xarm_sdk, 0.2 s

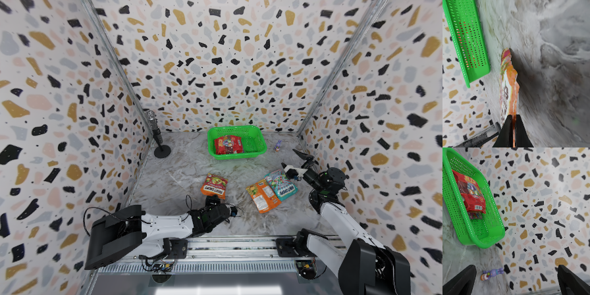R 331 -275 248, 86 51 -3, 23 -34 91, 85. L 212 77 74, 82 -18 -55, -53 11 -84, 5. Camera -57 64 791, 64 -2 -77, -1 -100 2
right.set_servo_cartesian([330.8, -275.2, 247.9, 92.0, -24.4, 119.6])
right.set_gripper_position(766)
left.set_servo_cartesian([211.8, 77.1, 73.7, -123.1, -0.5, -102.3])
left.set_gripper_position(45)

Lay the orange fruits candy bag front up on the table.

right.set_servo_cartesian([331.8, -275.3, 246.0, 93.3, -50.9, 118.1])
right.set_gripper_position(763)
left.set_servo_cartesian([210.7, 93.0, 114.7, -128.4, -1.9, -98.3])
left.set_gripper_position(0)
